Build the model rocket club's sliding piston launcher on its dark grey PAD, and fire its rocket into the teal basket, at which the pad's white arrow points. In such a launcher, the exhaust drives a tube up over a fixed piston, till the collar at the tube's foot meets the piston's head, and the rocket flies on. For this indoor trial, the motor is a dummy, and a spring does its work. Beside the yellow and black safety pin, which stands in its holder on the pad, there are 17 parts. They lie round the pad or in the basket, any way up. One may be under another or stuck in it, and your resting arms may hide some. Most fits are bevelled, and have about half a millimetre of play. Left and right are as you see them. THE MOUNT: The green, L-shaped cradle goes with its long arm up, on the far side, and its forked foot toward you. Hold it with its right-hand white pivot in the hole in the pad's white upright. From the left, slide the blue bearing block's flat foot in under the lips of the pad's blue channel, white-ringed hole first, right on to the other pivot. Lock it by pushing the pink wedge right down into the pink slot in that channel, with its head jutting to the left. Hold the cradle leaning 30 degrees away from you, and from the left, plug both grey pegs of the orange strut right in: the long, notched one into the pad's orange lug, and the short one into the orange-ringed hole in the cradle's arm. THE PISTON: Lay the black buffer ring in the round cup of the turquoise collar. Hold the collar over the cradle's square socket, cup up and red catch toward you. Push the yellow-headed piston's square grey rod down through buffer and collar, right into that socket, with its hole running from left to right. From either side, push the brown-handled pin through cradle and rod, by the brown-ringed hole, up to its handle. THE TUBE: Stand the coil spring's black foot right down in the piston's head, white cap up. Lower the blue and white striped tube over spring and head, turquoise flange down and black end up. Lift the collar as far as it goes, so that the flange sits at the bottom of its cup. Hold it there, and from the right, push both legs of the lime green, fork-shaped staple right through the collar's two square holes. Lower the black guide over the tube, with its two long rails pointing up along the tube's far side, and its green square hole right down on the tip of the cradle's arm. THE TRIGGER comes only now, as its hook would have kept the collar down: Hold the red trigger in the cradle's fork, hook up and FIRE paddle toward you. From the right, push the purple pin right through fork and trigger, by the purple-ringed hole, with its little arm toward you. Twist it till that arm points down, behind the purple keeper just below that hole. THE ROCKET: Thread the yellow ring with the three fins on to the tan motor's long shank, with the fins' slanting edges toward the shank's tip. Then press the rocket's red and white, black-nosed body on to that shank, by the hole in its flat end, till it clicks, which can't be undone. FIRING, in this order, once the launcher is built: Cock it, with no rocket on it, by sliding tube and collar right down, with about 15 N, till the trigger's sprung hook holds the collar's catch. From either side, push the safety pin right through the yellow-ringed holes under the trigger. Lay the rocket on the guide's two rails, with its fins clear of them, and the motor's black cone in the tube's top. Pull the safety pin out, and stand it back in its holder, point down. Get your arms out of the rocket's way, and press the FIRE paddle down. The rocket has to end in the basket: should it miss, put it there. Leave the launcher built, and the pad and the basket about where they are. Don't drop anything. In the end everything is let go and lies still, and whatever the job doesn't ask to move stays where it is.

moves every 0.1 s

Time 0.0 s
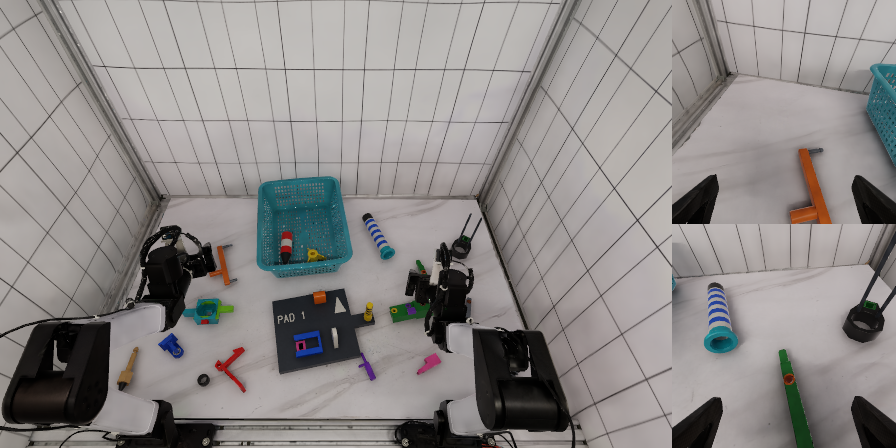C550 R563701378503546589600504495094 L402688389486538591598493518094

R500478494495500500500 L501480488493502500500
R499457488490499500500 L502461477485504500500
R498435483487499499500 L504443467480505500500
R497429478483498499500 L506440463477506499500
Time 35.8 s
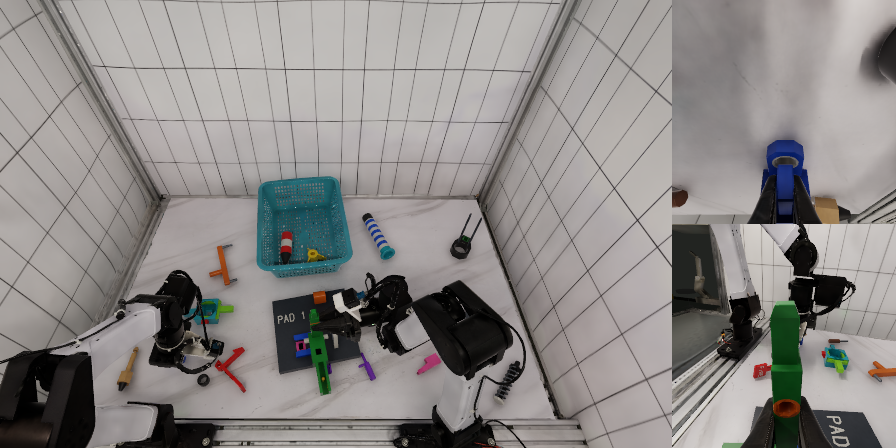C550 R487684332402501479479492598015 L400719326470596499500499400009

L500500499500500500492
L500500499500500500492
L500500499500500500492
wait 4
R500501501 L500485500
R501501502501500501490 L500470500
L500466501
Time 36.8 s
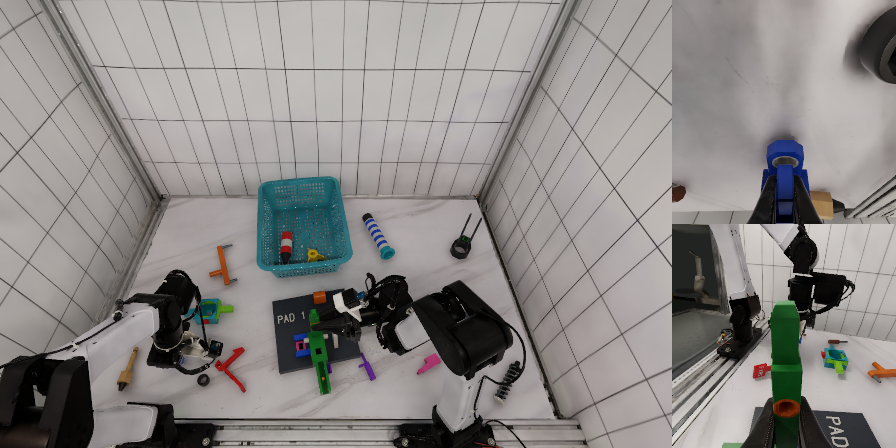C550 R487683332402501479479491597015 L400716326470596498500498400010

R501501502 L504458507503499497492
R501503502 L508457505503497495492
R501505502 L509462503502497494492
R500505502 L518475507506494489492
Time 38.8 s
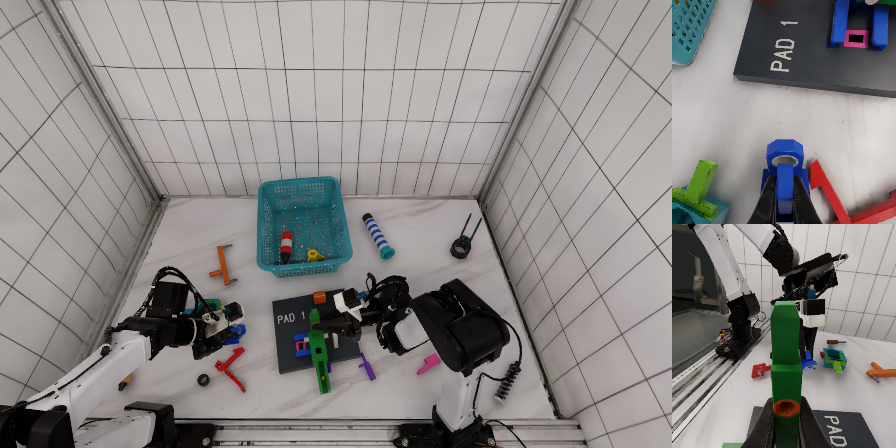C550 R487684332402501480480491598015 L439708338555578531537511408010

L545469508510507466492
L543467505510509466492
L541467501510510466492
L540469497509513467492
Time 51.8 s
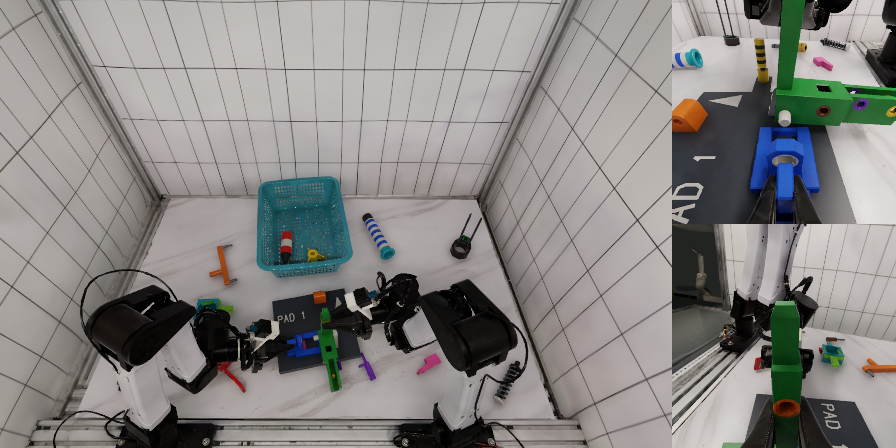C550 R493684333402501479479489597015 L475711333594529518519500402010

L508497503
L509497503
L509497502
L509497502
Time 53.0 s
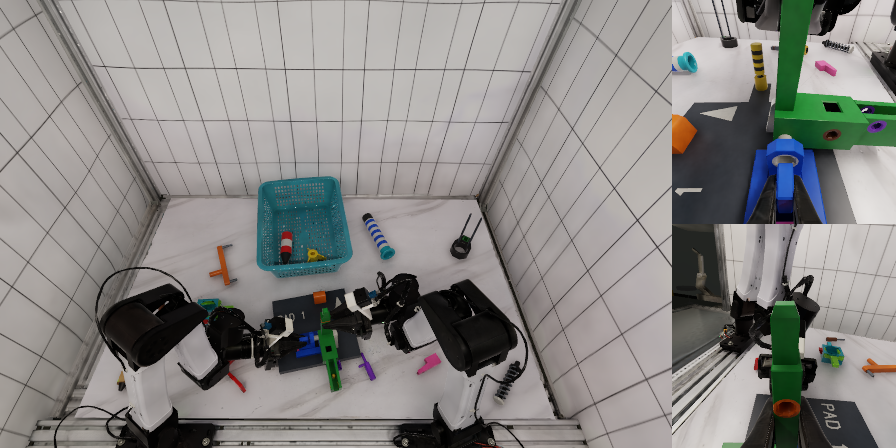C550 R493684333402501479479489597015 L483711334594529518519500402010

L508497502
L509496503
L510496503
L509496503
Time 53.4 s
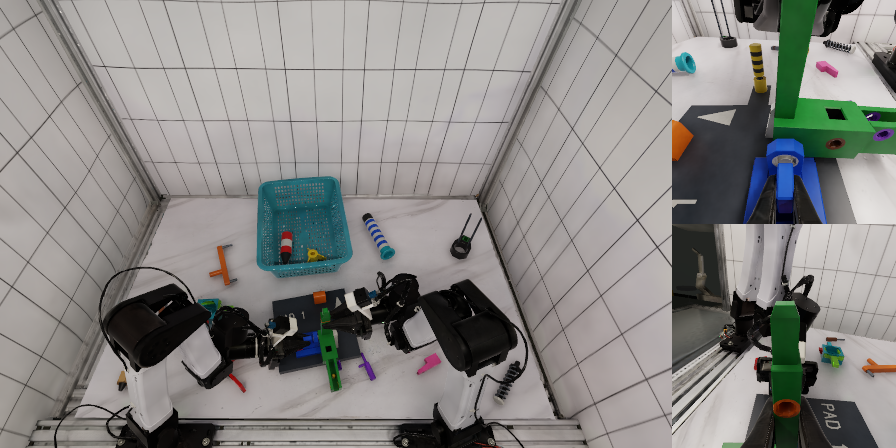C550 R493684333402501479479489597015 L485711335594530518519500402010

L507496502
L505496502
L505496502
L505496502
L505496502
L505496502
L505496502
L505496502
R502501497504501501490 L505496502
R503502494508501502490 L505496502
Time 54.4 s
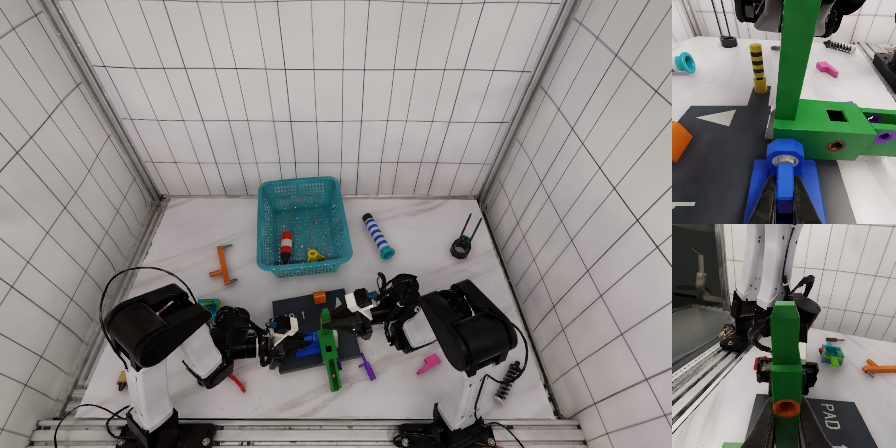C550 R493684333402501479479487597015 L485711335594530518519500402010

R503502491510501502490 L505496502
R503503491511501502490 L505496502
R503503491510501502490 L505496502
R503503492511501502490 L505496502
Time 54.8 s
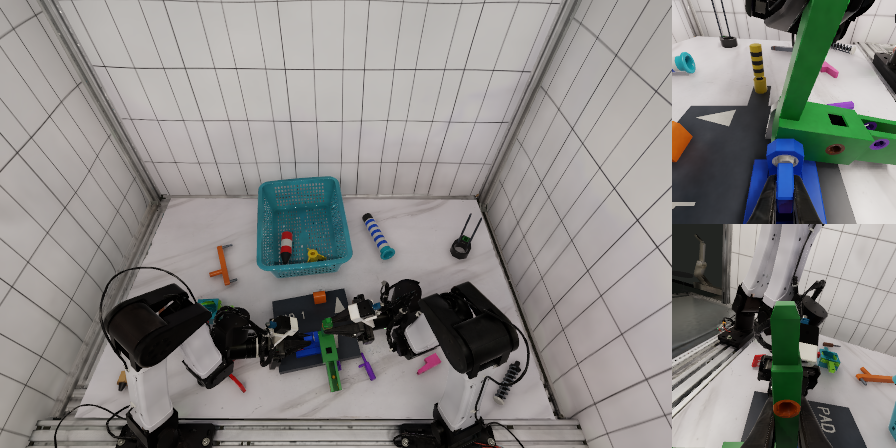C550 R494685330402501479480477595015 L485711335594530518519500402010

R502503493509501501490 L505496502
R501502495506500501490 L505496502
R501502498 L505496502
L505496502
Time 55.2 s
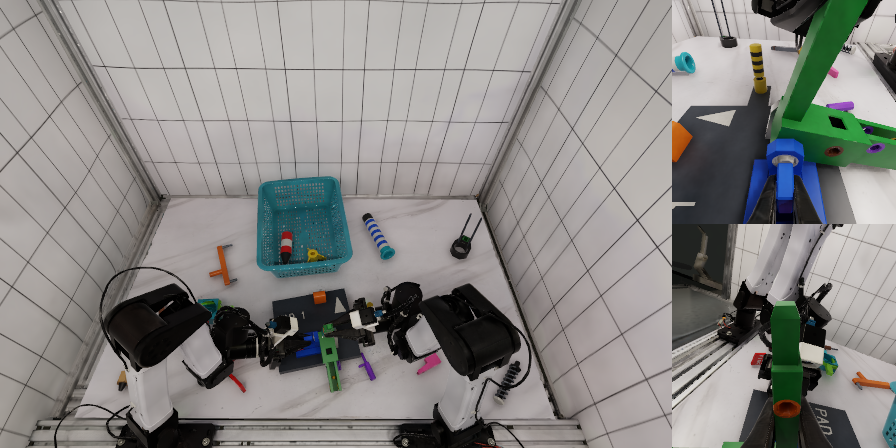C550 R494685328402501479480469593015 L485711335594530518519500402010

L505496502
L505496502
L505496502
L505496502
L505496502
R500500500500500500514 L503498500501501499514
R500500500500500500508 L500501499499500500514
R513500504500501500507 L492498497499500500512
R525500508 L482496496
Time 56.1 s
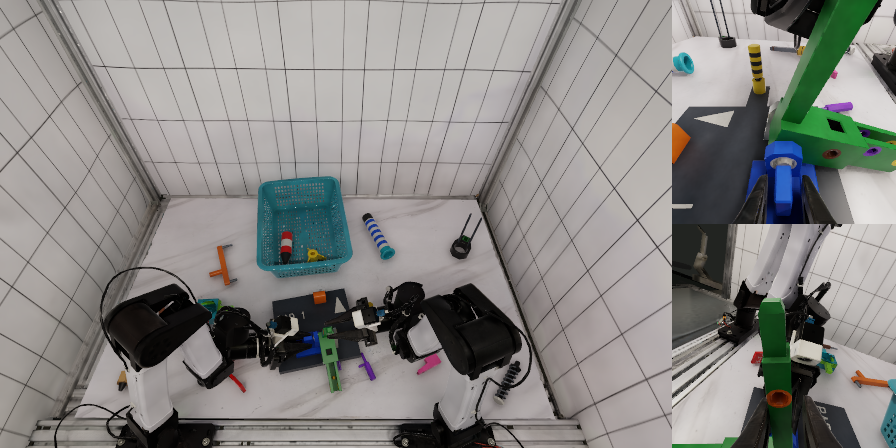C550 R495685329402501479480469593023 L486711334594530518519499402022

R528492519497505499506 L478495493
R523483526494508498506 L478493493
R515477527491508498500 L481493491501503500500
R513470529487509498505 L487497491501504500500
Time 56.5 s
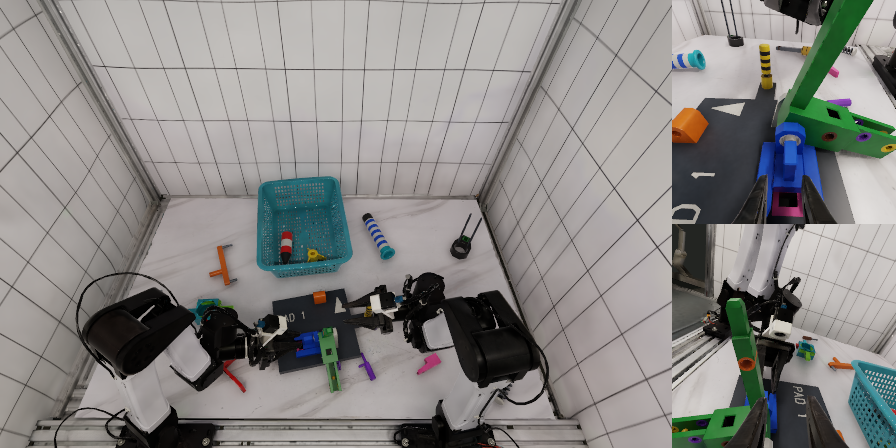C550 R505680338400501490491471595029 L479709334593530521522498402022

R513471530482510498505 L492499492501504501500
R510478525480509498500 L497501492501504501500
R507483523477510498500 L497501493500503501500
R506488523475511498500 L498499494
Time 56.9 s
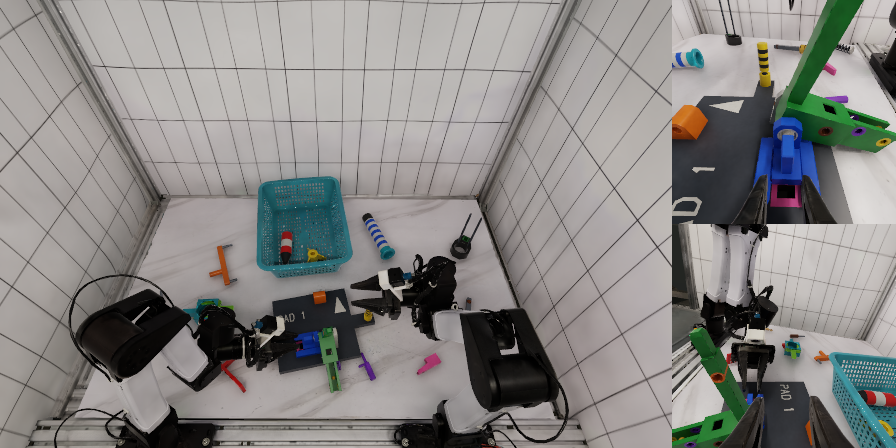C550 R509673345400502499499485599033 L478709333593530519521498402022

R506492525473514498506 L498499495
R506495526472515498506 L498499496
R506498524472516499505 L498500497
R506500524473516499500 L499500498
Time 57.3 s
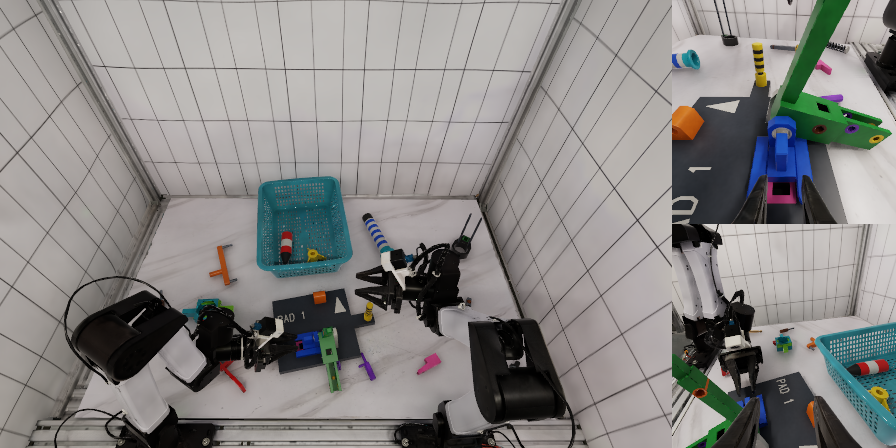C550 R512672352401505513513510599039 L477709332594530518519499402022

R507501523473516499500
R507500522474516499500
R507501521475516499505
R508503519476516498505
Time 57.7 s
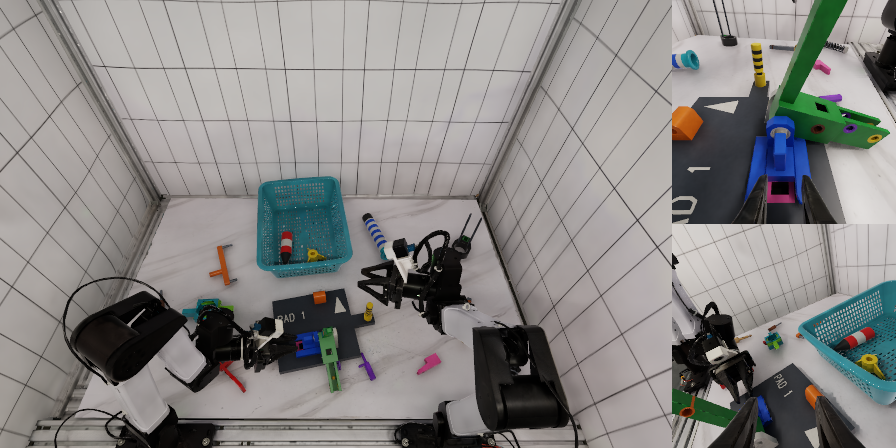C550 R515674357404511525527534590043 L477709332594530517519499402022

R508506518476516498505
R509506517476516498500
R510508515476517498500
R511508514476517498500
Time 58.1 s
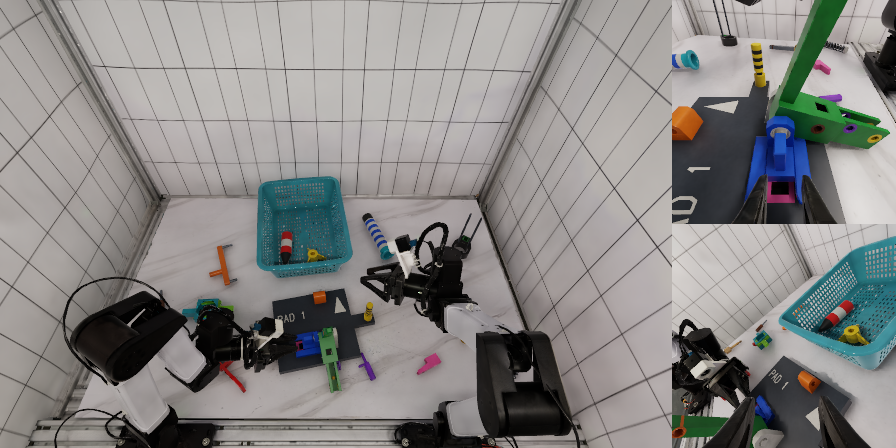C550 R518679361409521535541554574046 L477709332594530517519499402022

R512509512477517498500
R512510511477517498500
R512511509478517498500
R513511507478517497500
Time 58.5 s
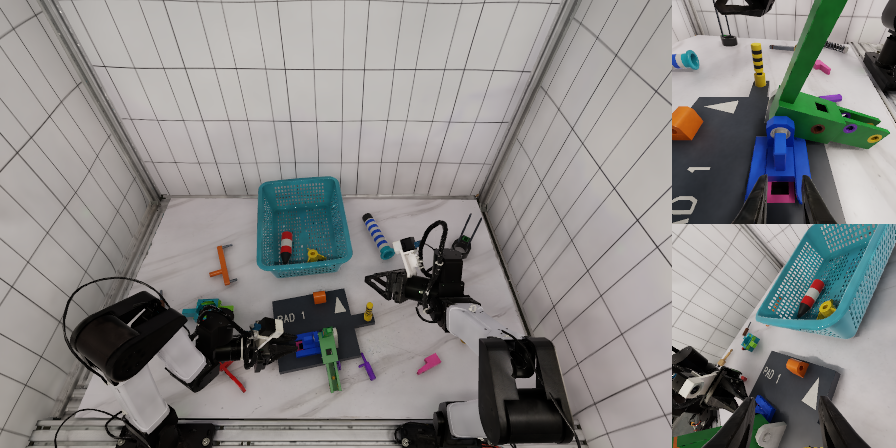C550 R521684363416532543552568551046 L477709332594530517519499402022

R514511506479517497500
R515511505479517496500
R515512503479517496500
R515513501479517496500
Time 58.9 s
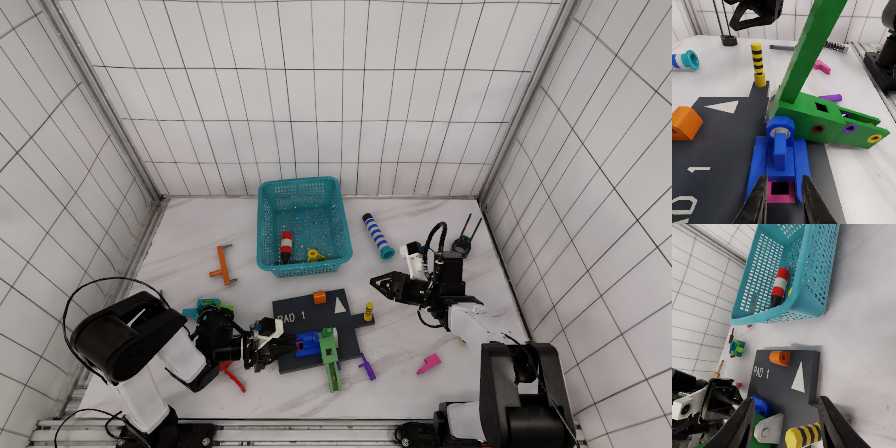C550 R525690364423544546560575529046 L477709332594530517519499402022

R516513498479518495500
R517513497479518495500
R518512495480518494500
R519513494480518494500
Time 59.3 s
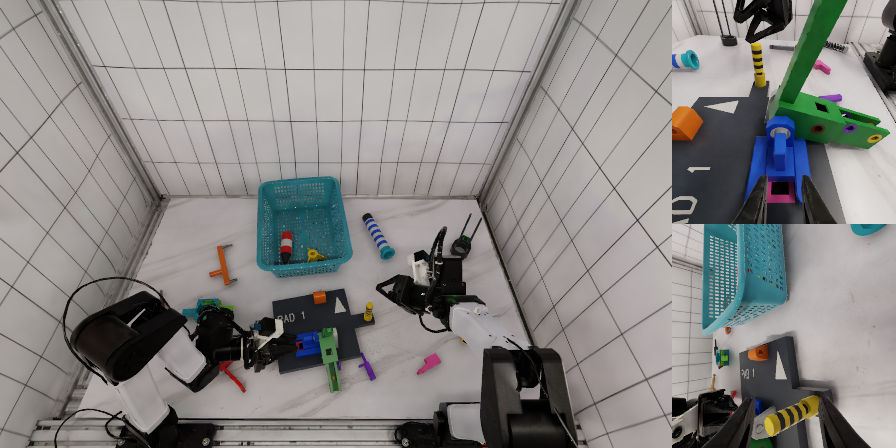C550 R530696362433558546566575501046 L477709332594530517519499402022

R520513491480518494500
R520512489480518493500
R520511487480518492500
R521510485481518492500
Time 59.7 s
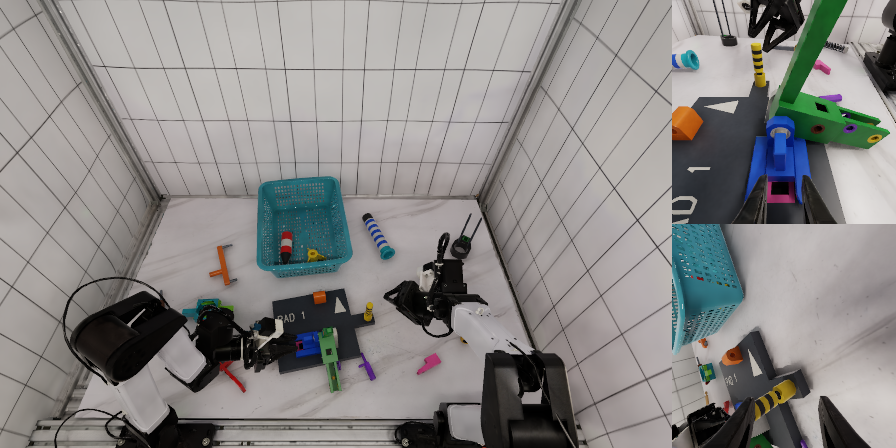C550 R537703357445573542568567471046 L477709332594530517519499402022

R522510483481519491500
R523510480481519491500
R523509478481519490500
R524508477481519489500
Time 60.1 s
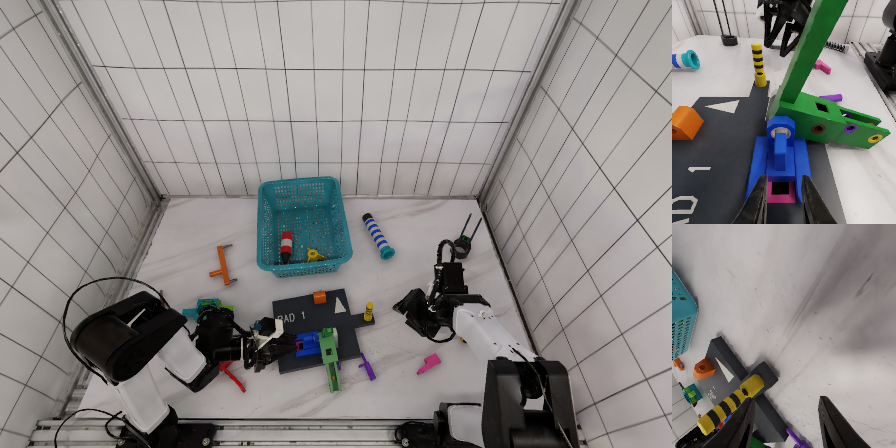C550 R543708350458584534566554447046 L477709332594530518519499402022

R525506475481518488500
R526504473481518487500
R525502472482517487500
R523500473484516488500
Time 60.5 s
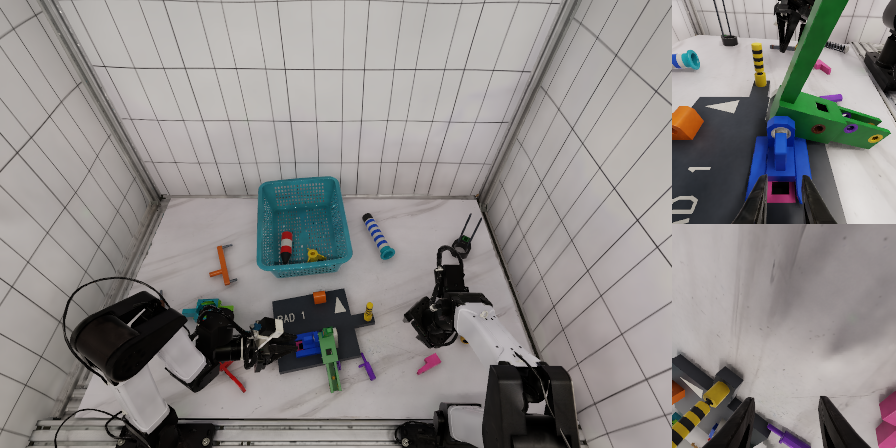C550 R548711344470592524561538430046 L477709332594530518519499402022

R521499476487514489500
R518497479489511490500
R515496483491509491500
R513495487493507492500
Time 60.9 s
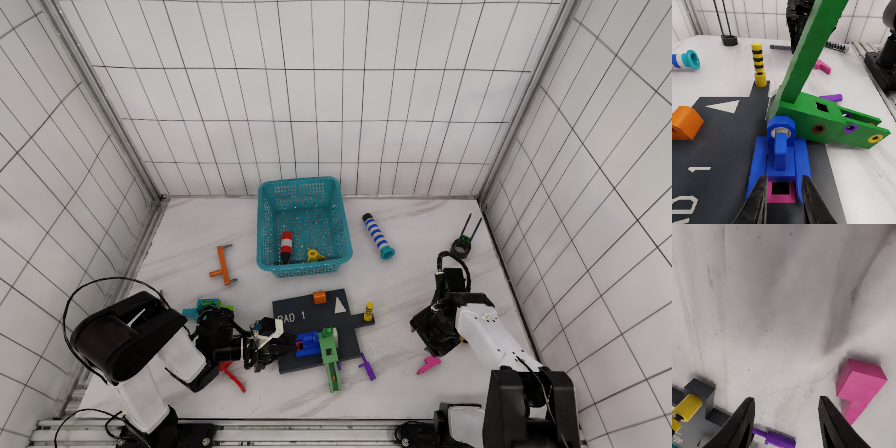C550 R553713336480597514554523419046 L477709332594530518519499402022

R511494490495506493500
R510493491496505493500
R510493492496505494500
R509493492496504494500
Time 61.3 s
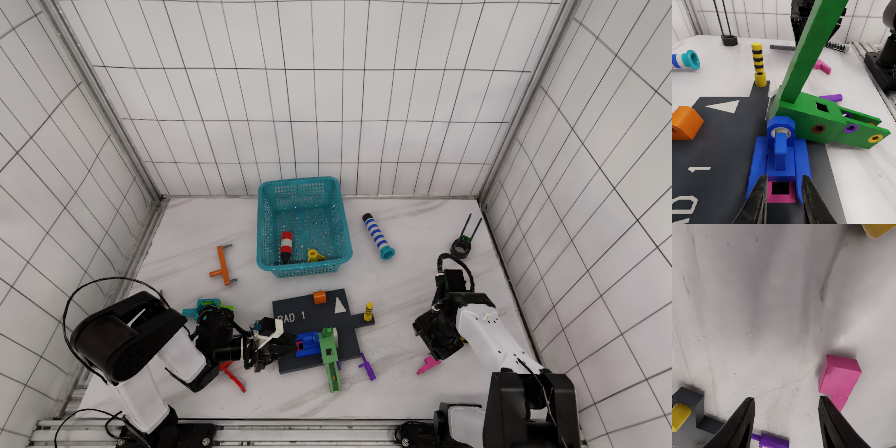C550 R556713334485598510551517416046 L477709332594530518519499402022

R508493493497504494500
R506493496498502495500
R505493498499501496500
R504493499499501496500
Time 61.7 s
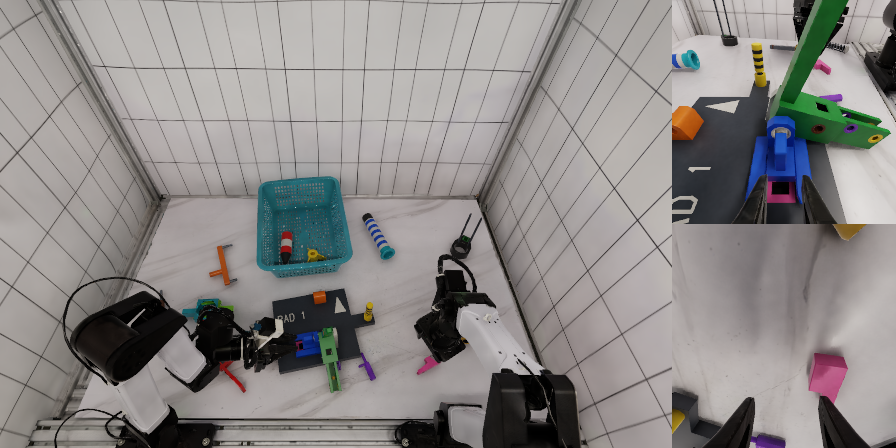C550 R557713332487599508550514414046 L477709332594530518519499402022

R503493500500500497500
R503493500500500497500
R503495500
R502497499
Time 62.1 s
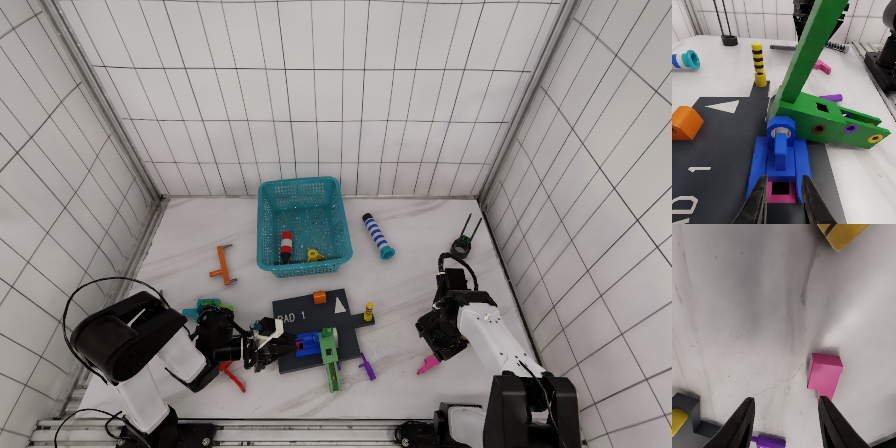C550 R557711333489599509549513414046 L477709332594530518519499402022

hold
hold
hold
hold
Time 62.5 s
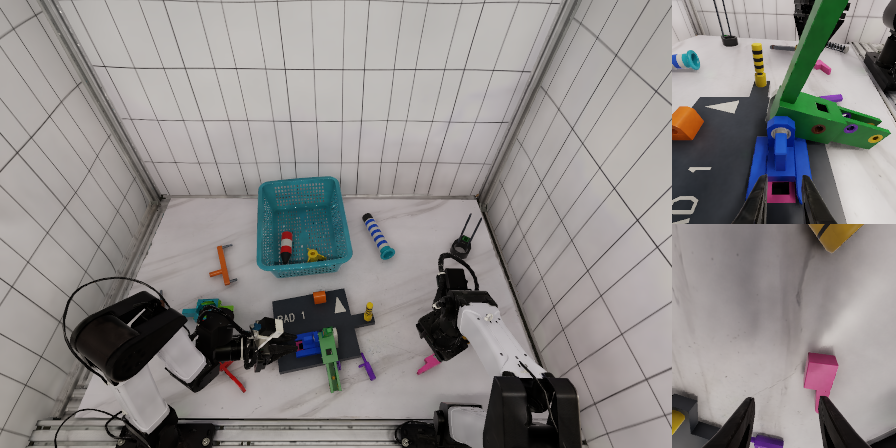C550 R558711332490599508549512414046 L477709332594530518519499402022

R502499497499502498500
R505499493497503497500
R506499490496504496500
R506500489495504496500
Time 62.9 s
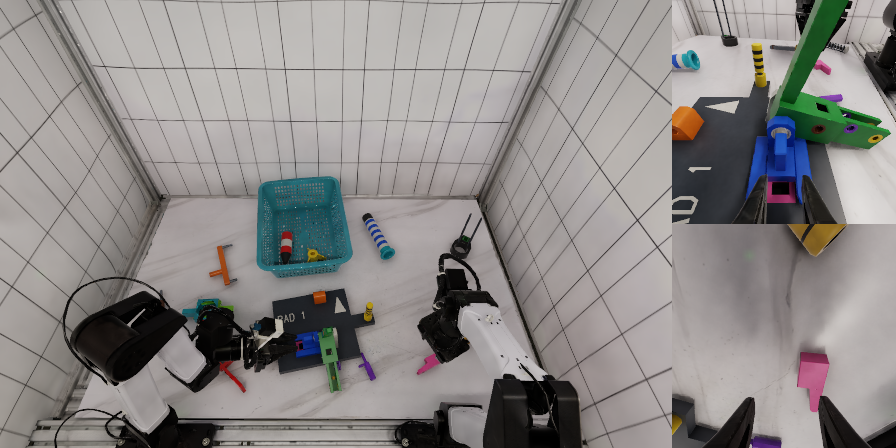C550 R559711331492600506547509412046 L477709332594530518519499402022

R506500489495504496500
R506500489495504496500
R506500490495504496500
R505500491496503497500
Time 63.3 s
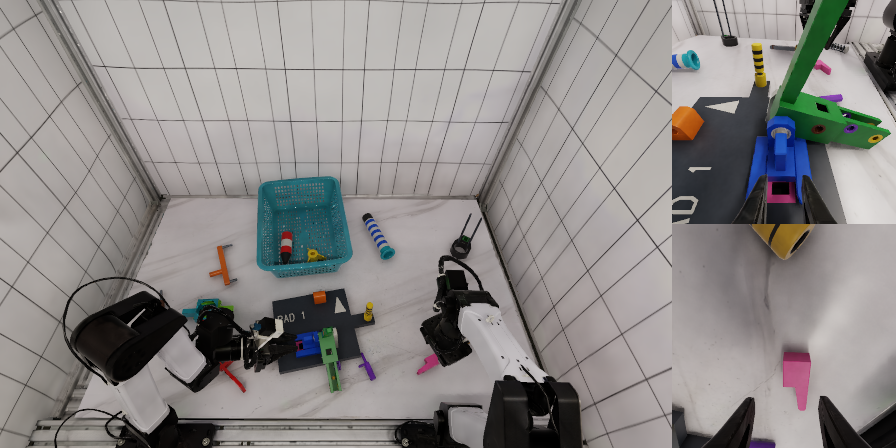C550 R561711328496600502544504410046 L477709332594530518519499402022

R503500493497502498500
R502501495
R501501497
R501501498
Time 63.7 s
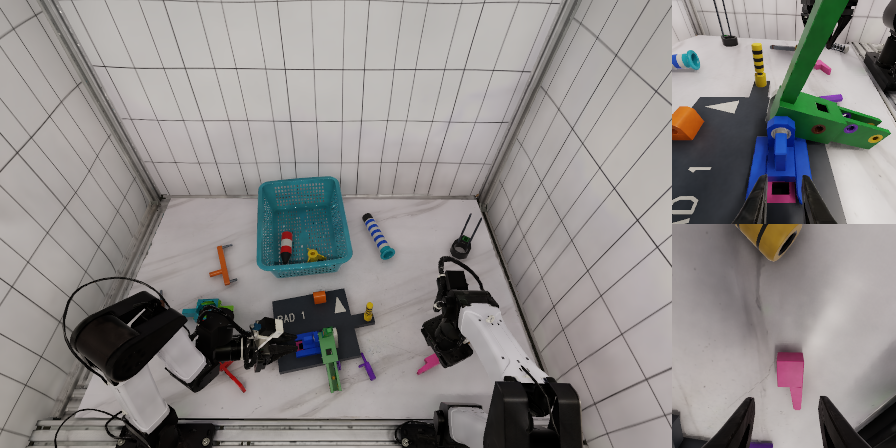C550 R561711327497600501543502410046 L477709332594530518519499402022

R501501498
R500501498
R500501498
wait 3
R499510499
R499517499499499499500
R498523498
R498521498
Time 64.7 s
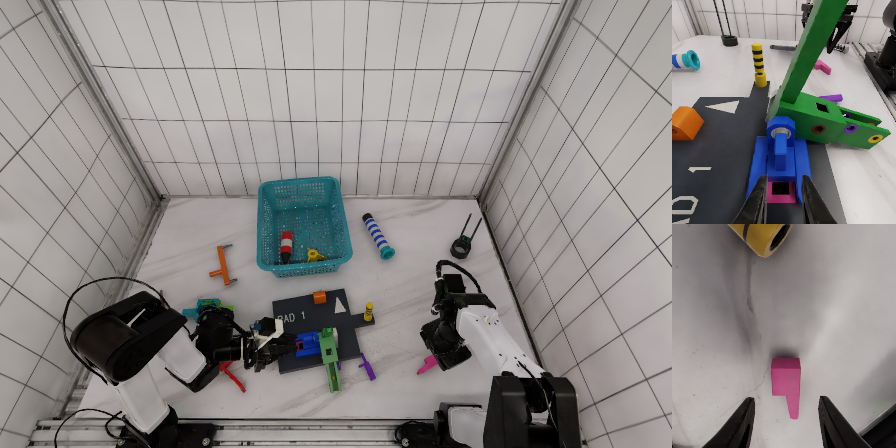C550 R561714326498600499543500410046 L477709332594530518519499402022

R499518500
R499515502
R499515501
R499515500
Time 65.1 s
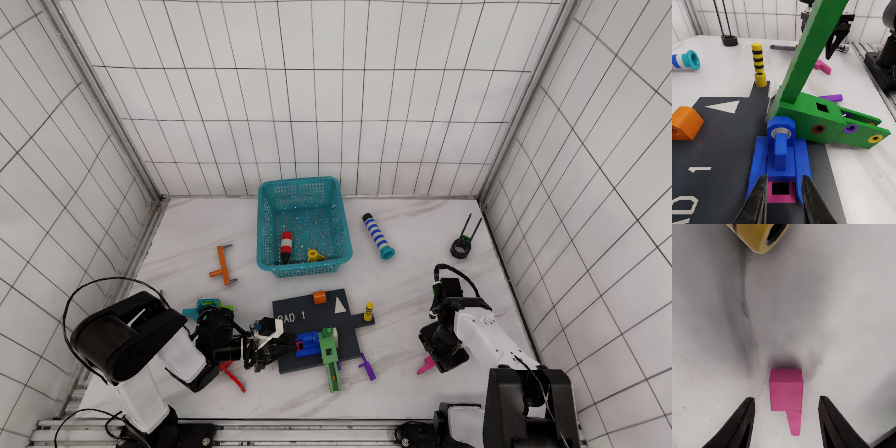C550 R561718326498600500543501410046 L477709332594530518519499402022

R499513500
R499513500
R499513499
R499513499
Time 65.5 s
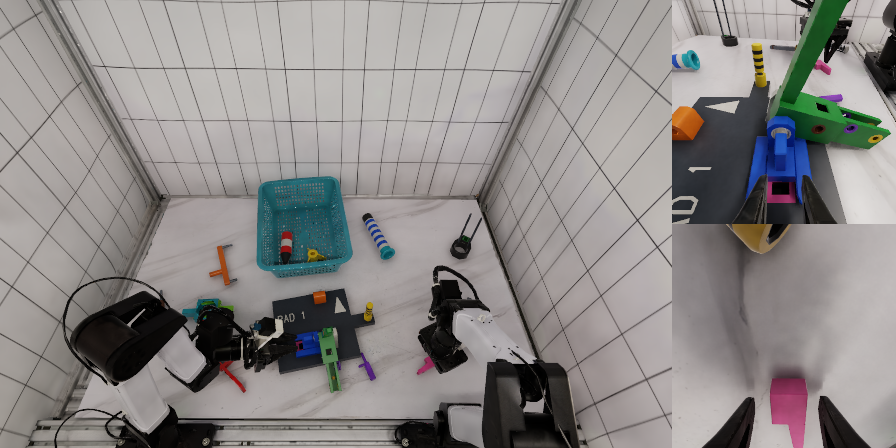C550 R561720327498600500543501410046 L477709332594530518519499402022

R499510498
R499507499
R499506498
R499506497
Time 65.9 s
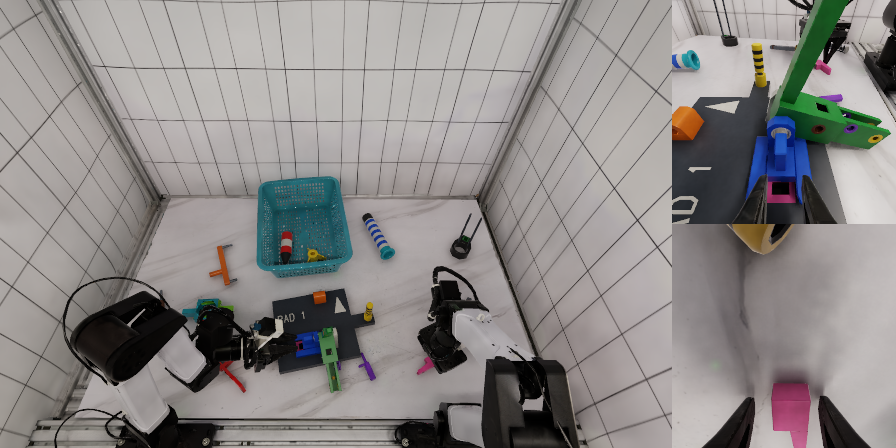C550 R561721327498600501543501410046 L477709332594530518519499402022

R499506497
R499505497
R499503498
hold
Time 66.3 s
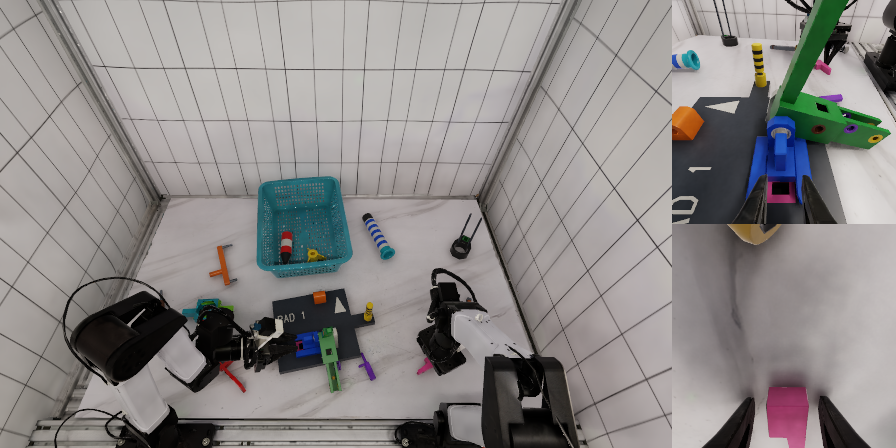C550 R561722326498600500543500410046 L477709332594530518519499402022

hold
hold
R500500500500500499467
R500500500500500499467
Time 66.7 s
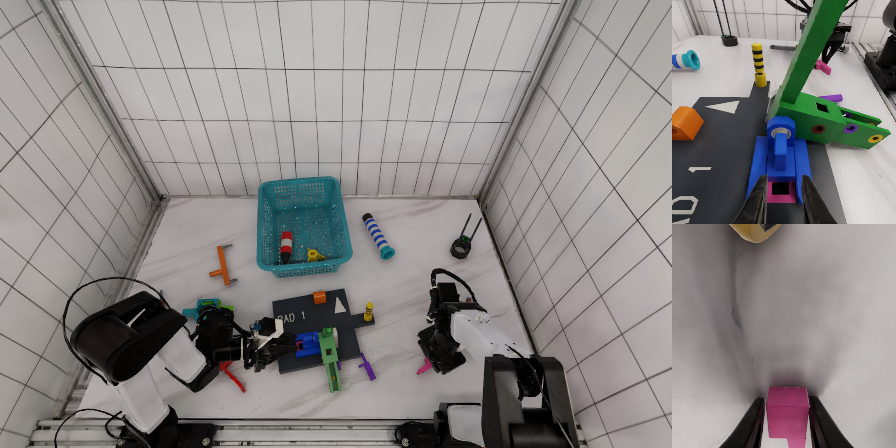C550 R561722326499600500544500410029 L477709332594530518519499402022

R500500500500500500481
R500500500500500500489
R500500500500500500489
R500500500500500500489
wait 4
R500483500 L496482515501500494510
R500467501 L493464530502500489510
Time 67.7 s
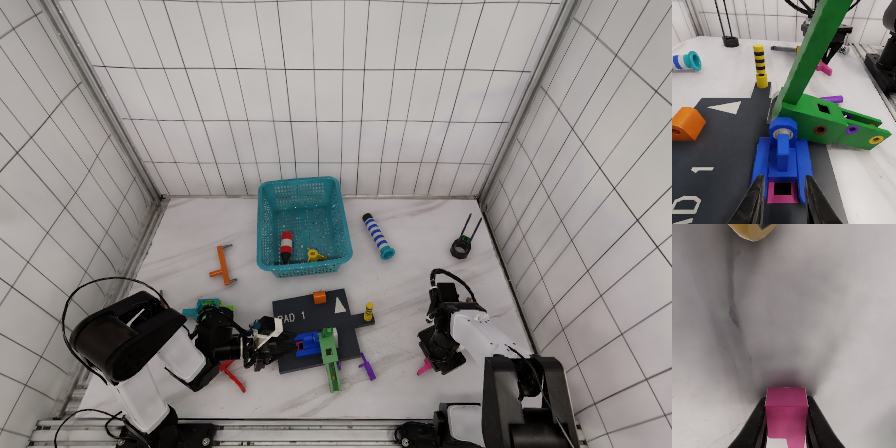C550 R561721326499600499544499410025 L477707334594528519520499402029

R497461513505498500490 L490454535503500487516
R494463526511497500490 L490455528503503488511
R491472530512496500490 L489463517500505490506
R494482521508497500490 L493479508497505494500
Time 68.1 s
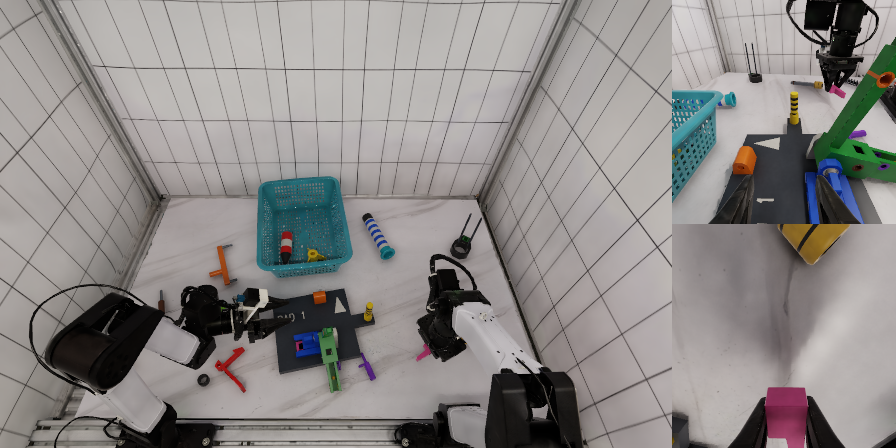C550 R559712332499600507547507412025 L473692346596514523523503403042

R493481528511497500490 L491477509498505495510
R491480535514497500490 L489473511499505495510
R487477543517495501490 L485465517500504494506
R490480537515497501490 L489474511500504495500
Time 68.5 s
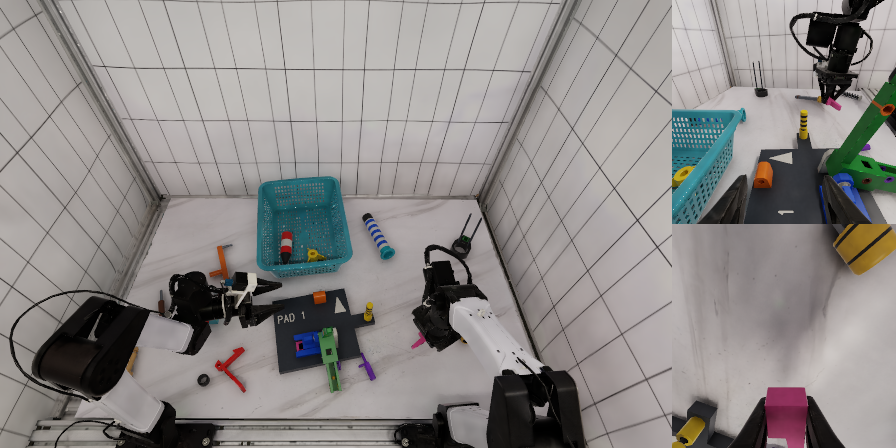C550 R556708339498599517550515415025 L469683352597508522521505402052

R489479538516496501490 L492476511498504496506
R488478539516496500490 L492475513498503496506
R484474545519494500490 L490465520500501495500
R488477538516496500490 L492472515500501496500
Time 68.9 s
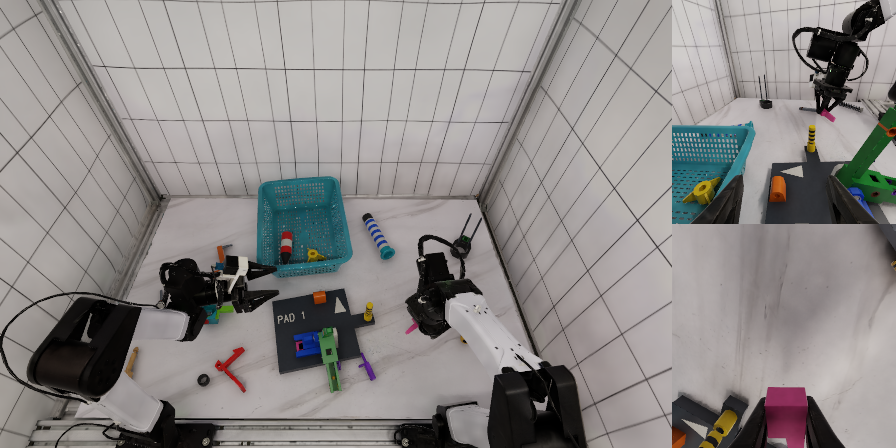C550 R553705348497596528554525420025 L466675357598503521521505402057

R487476538517496500490 L496473516499500496500
R486474539517495499490 L500472520498500496500
R482470544520493499490 L501465528499498495500
R486473538517495500490 L501474522498498496500
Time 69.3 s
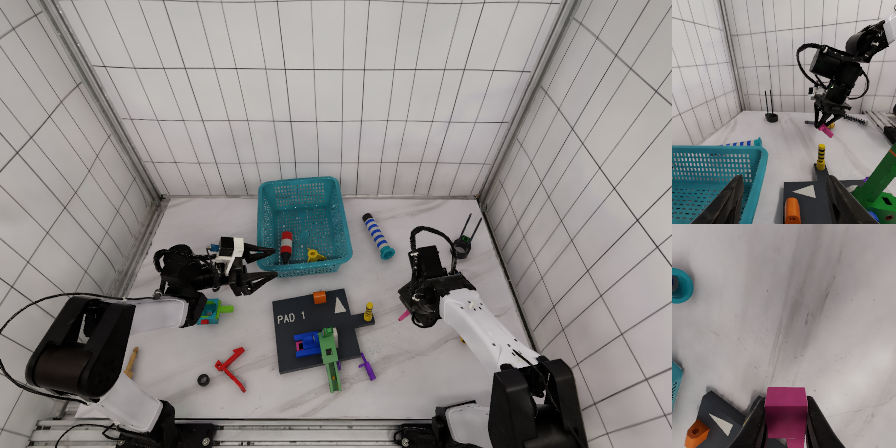C550 R548701355496592538558533426025 L467664363598498520521507402057

R485471538518495500490 L505480524495497495500
R483469539519494499490 L510483527493496494500
R478465543521492499490 L515477534494494493500
R483469537518494499490 L512481527495495494500
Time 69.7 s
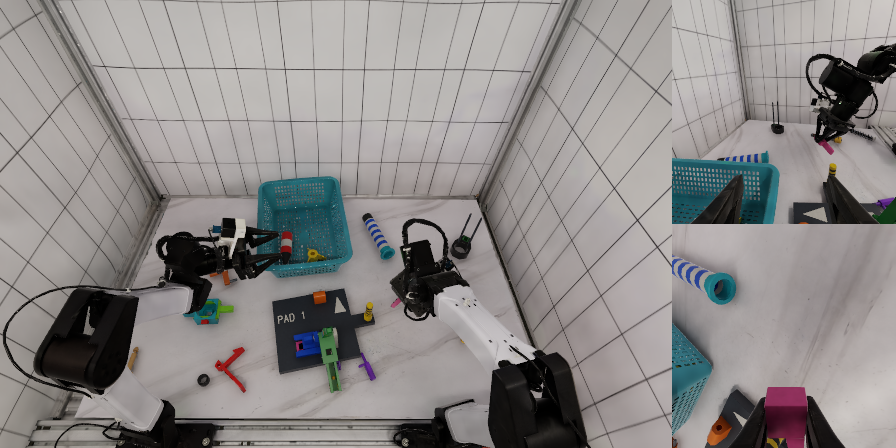C550 R543696363495587548562541433025 L469657370597493523523503403057

R477462541521493499490 L516474530495494491500
R471456545525492499490 L521467537493493488500
R465450547527491499490 L518474532494494490500
R465447546528492500490 L510485522495495493500
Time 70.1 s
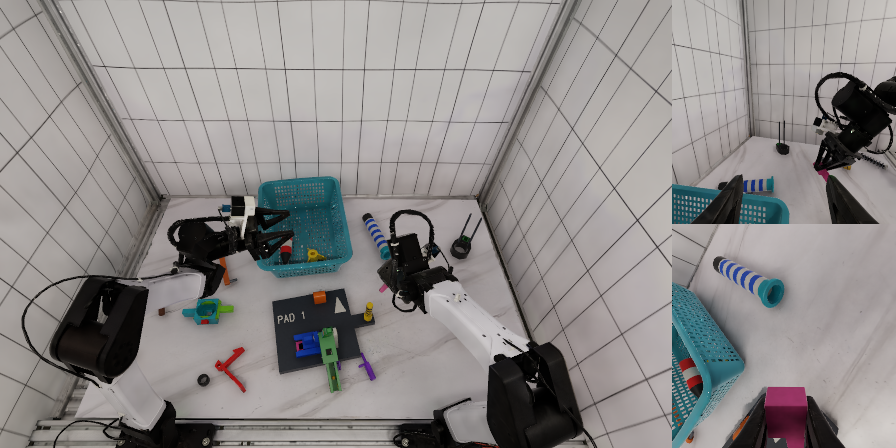C550 R535690371492579561568549446025 L476647377596485525525499403057

R469448542526493501490 L500498512495495496500
R469448538526494501490 L499503510496496498500
R468447535526494501490 L499504509497497499500
R466446533526494502490 L499505508497498500500
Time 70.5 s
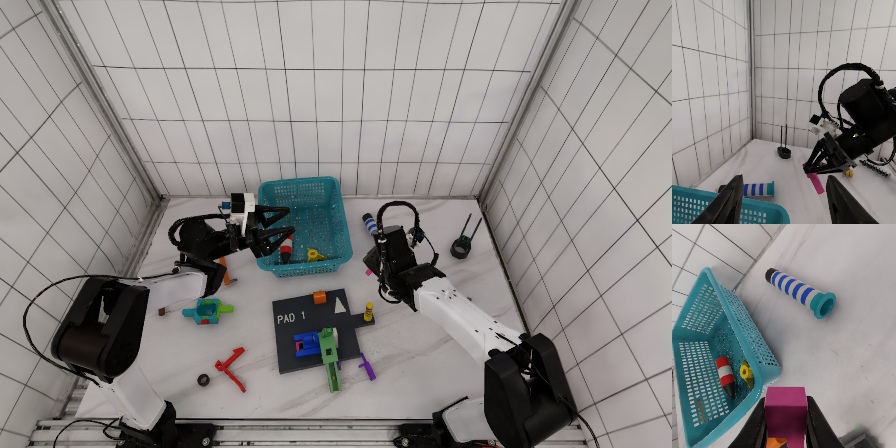C550 R526681378487568573572557460025 L476647378595484528527496404057

R465443531526494503490 L500505507
R465441529526495503490 L500503505
R464439527526495504490 L500501503
R475448522521497503490
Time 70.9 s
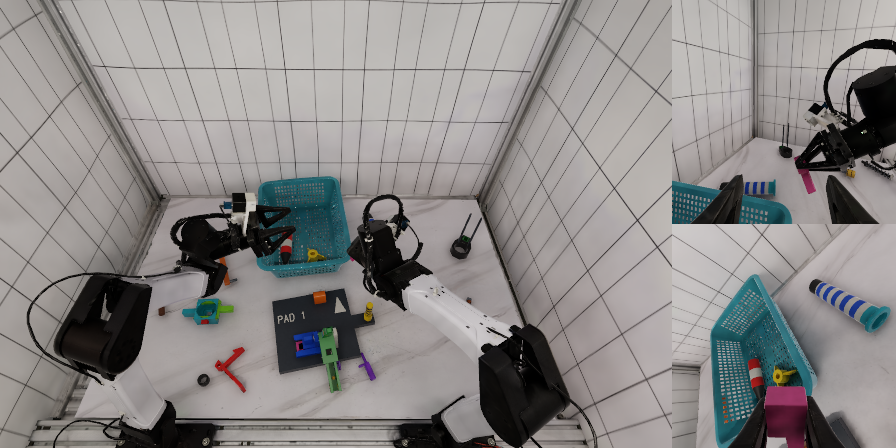C550 R515672384482555582573563474025 L476648380594484529528495404057

R475447519521497504490
R473446517522498505490
R466441516524496506490
R473448514521497506490
